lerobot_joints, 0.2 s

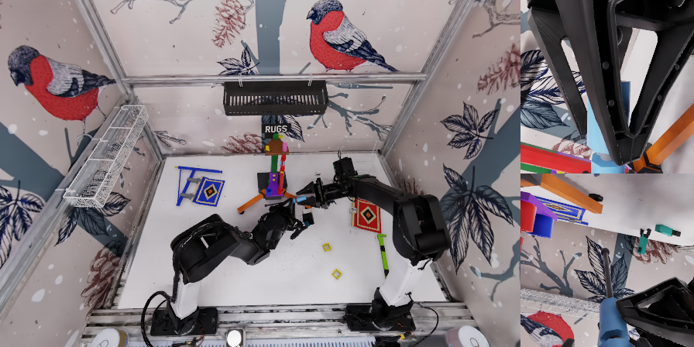R joints 11 106 71 -28 -63 108, 363 -86 156, 5 92 -40, -98 -3 -20, 33. L joints -53 111 45 58 -23 58, 351 -51 144, 86 -49 -13, -34 -37 -87, 16. Camera -126 65 876, 65 -1 -76, -2 -100 -1
{"right_j1.pos": 10.7, "right_j2.pos": 105.8, "right_j3.pos": 70.8, "right_j4.pos": -27.8, "right_j5.pos": -62.8, "right_j6.pos": 107.7, "right_grip.pos": 37, "left_j1.pos": -52.6, "left_j2.pos": 111.4, "left_j3.pos": 45.0, "left_j4.pos": 58.2, "left_j5.pos": -23.2, "left_j6.pos": 57.6, "left_grip.pos": 18}

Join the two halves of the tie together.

{"right_j1.pos": 10.4, "right_j2.pos": 104.7, "right_j3.pos": 70.0, "right_j4.pos": -27.0, "right_j5.pos": -62.5, "right_j6.pos": 106.5, "right_grip.pos": 37, "left_j1.pos": -51.8, "left_j2.pos": 111.4, "left_j3.pos": 45.1, "left_j4.pos": 56.1, "left_j5.pos": -25.5, "left_j6.pos": 57.7, "left_grip.pos": 0}
